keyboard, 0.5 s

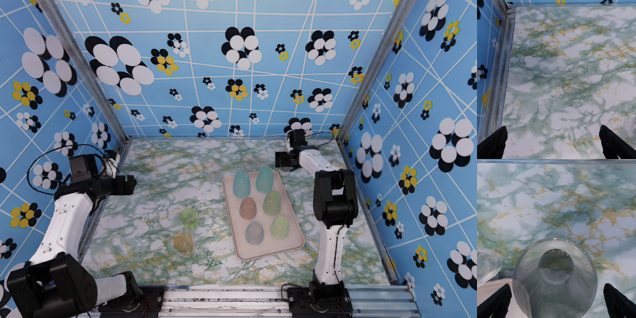R 222 802 643, -1 84 54, 100 0 2, 91. L -430 683 453, -1 77 64, 100 1 0, 91. Camera 876, -1 77 64, 100 1 0

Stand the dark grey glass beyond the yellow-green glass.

R> f19 w14
